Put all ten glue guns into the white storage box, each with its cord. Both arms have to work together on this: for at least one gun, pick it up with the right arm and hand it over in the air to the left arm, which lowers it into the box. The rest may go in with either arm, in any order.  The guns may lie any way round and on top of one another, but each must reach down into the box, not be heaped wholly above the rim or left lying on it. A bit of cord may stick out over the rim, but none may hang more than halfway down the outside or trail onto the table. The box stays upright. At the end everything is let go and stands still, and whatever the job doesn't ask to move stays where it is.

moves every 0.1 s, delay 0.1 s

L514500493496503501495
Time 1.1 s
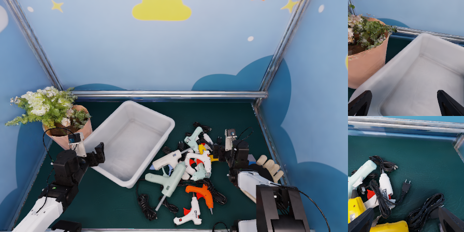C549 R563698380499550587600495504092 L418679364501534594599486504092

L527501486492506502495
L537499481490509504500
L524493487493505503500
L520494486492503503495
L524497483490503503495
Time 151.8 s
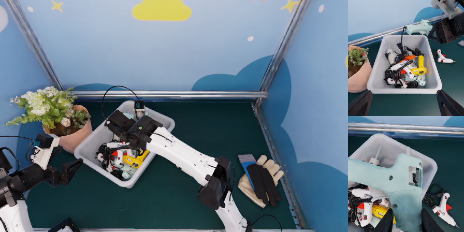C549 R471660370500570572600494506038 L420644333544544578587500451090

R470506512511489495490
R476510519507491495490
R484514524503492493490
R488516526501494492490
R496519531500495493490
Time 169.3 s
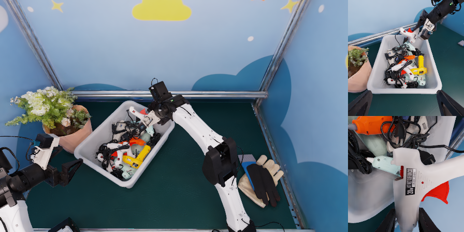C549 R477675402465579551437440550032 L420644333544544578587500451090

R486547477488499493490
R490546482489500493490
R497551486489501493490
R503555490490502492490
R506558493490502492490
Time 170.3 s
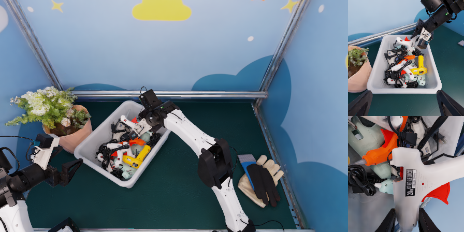C549 R469681395463581545436442551032 L420644333544544578587500451090

R509565497490502490490
R509565497490503490490
R510563499491503490490
R511559501492504490490
R512555503493504490490
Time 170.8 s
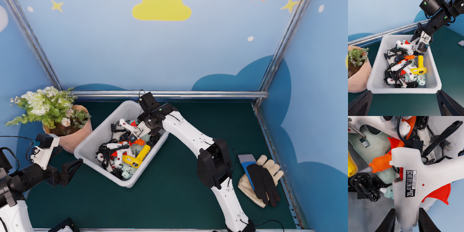C549 R468684393463582543435444551032 L420644333544544578587500451090

R512554503493504490490
R513554503493504490490
R513554503493504490490
R513553503493504490490
R513554503493504490490
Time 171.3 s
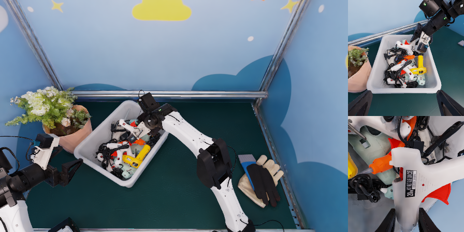C549 R467684393463582543435444551032 L420644333544544578587500451090

R510540502494503493490
R507527501496502495490
R503514501498501497490
R501501500500500500490
R502502502500501500516
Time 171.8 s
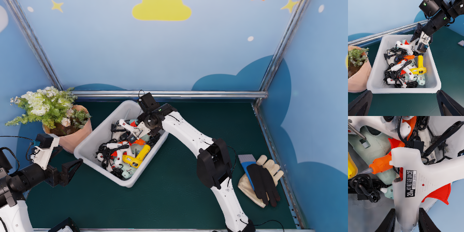C549 R468684393463582543435444551032 L420644333544544578587500451090

R502503502500501500516
R503503502500501500515
R503504501
R503504500
R503505499
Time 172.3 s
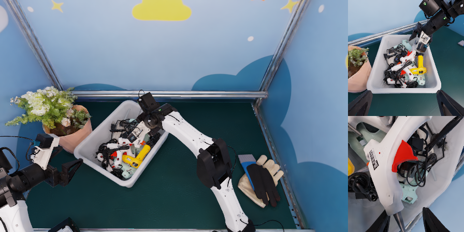C549 R468684394463582544435443551047 L420644333544544578587500451090

R513487491
R523468483
R530447476498500498500
R533427472498500499500
R541428468498500498500
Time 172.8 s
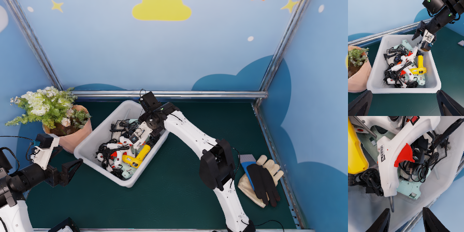C549 R472676390465583543435445552047 L420644333544544578587500451090

R548440461496501496500
R552465456494500494511
R549480458494500494511
R544492462494499494506
R531496474496499495500
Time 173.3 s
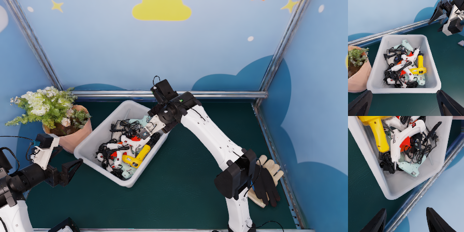C549 R488659377468585542435448555057 L420644333544544578587500451090

R525497479497499497513
R523498481498499497513
R523498481498499497507
R521494483
R518493485
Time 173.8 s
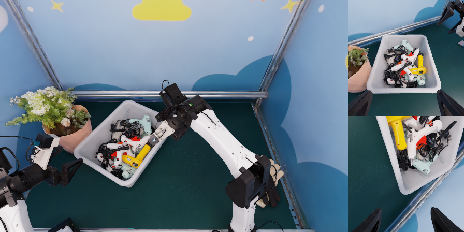C549 R495659372471587540434452557070 L420644333544544578587500451090

R516495487
R514496488
R513496489499499499500
R513496489
R512495490
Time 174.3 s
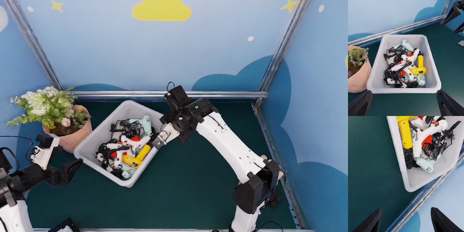C549 R499659369472587540433452557070 L420644333544544578587500451090

R511496490
R508495492
R506496493
R506497493
R506497493
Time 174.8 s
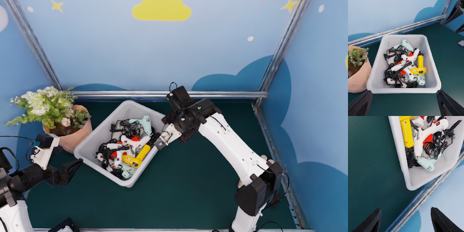C549 R500658368472587540433452557070 L420644333544544578587500451090

R506497493
R505497494
R503498495
R501501496
R499502498
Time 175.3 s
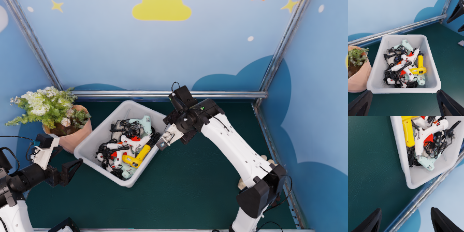C549 R502657367472587540433452556070 L420644333544544578587500451090

R499502499
hold
hold
hold
hold
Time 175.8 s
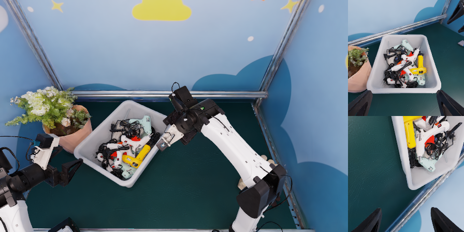C549 R502657366472588539433453557070 L420644333544544578587500451090

hold
hold
hold
hold
hold
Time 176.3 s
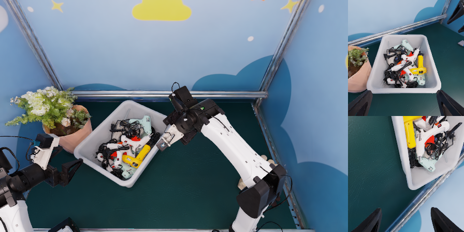C549 R502657366472588539433453557070 L420644333544544578587500451090

hold
hold
hold
hold
hold
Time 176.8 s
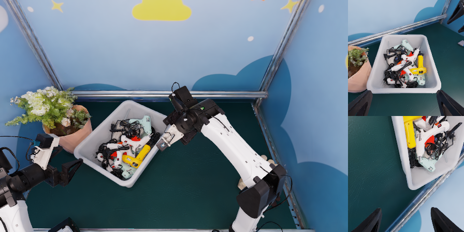C549 R502657366472588539433453557070 L420644333544544578587500451090

done
